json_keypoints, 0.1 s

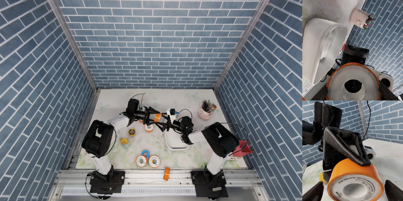R 327 -13 156, 42 91 -1, 87 -41 -27, 93. L 336 4 161, 2 -97 -26, 47 -22 86, 70. Camera -115 50 901, 63 -1 -78, 0 -100 1
{"right": {"points": [276.1, -121.5, 157.1, 277.6, 10.3, 171.4, 375.9, -35.8, 141.0]}, "left": {"points": [333.2, 120.3, 192.4, 356.9, -5.5, 199.9, 314.9, 14.4, 122.6]}}

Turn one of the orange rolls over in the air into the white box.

{"right": {"points": [276.8, -121.3, 158.8, 278.8, 10.4, 174.2, 377.1, -35.9, 144.0]}, "left": {"points": [333.2, 120.3, 192.3, 347.5, -1.0, 182.6, 324.4, 9.8, 140.0]}}
